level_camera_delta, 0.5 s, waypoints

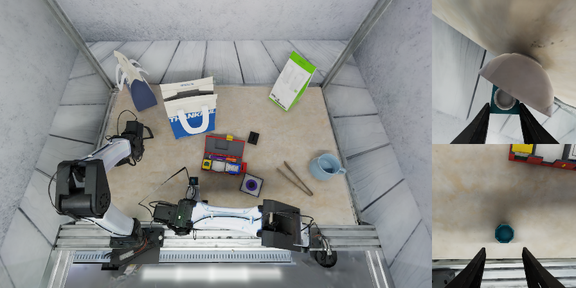R -82 792 106, 1 95 31, 100 0 -2, 56. L -457 764 308, -86 51 5, 25 51 -82, 44. Camera 850, 0 90 43, 100 0 0

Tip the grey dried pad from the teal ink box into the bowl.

R500500501500500500501 L492489498480507505456
